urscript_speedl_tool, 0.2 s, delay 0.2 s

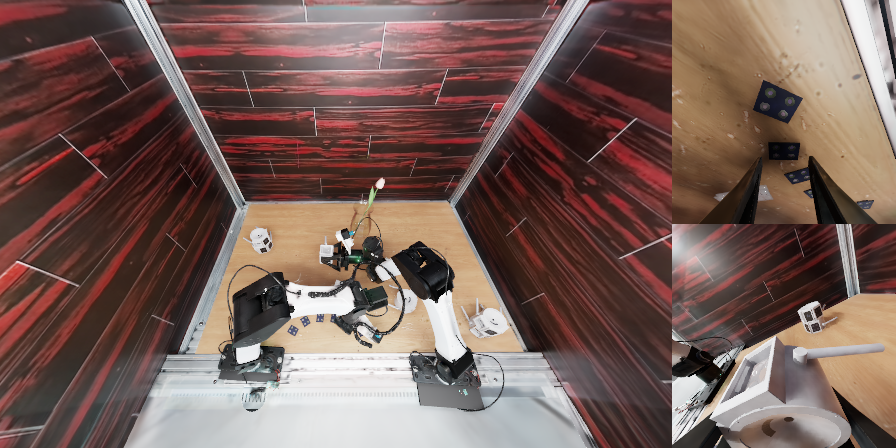R -43 688 398, -100 1 5, 5 46 88, 72. L 40 770 183, -2 100 2, -61 1 -79, 48. Camera 795, 0 78 63, 100 1 0

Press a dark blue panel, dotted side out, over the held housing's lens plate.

speedl(in_tool([0.000, 0.000, 0.000, 0.00, 0.00, 0.00]), a=5) # right
rq_move(172) # right
speedl(in_tool([0.001, 0.000, -0.003, 0.03, 0.01, 0.00]), a=5) # left
rq_move(124) # left
